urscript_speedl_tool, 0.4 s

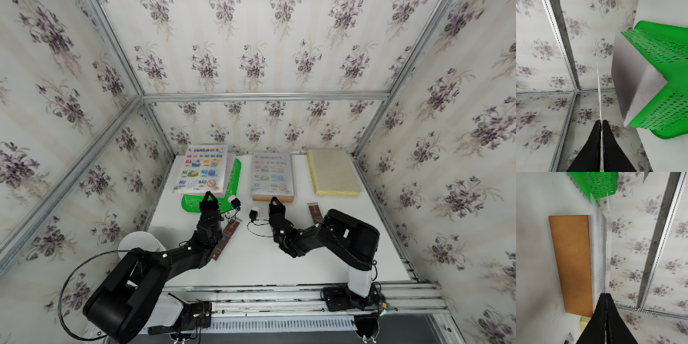R 71 688 425, -7 14 99, -2 -99 14, 2. L -201 608 400, -28 6 96, 0 100 -6, 1. Camera 786, 0 76 65, 100 0 0

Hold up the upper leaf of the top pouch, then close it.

speedl(in_tool([-0.009, 0.199, 0.032, 0.51, -0.01, 0.10]), a=5) # right
rq_move(255) # right
speedl(in_tool([0.020, 0.004, -0.012, -0.02, -0.02, 0.01]), a=5) # left
rq_move(255) # left
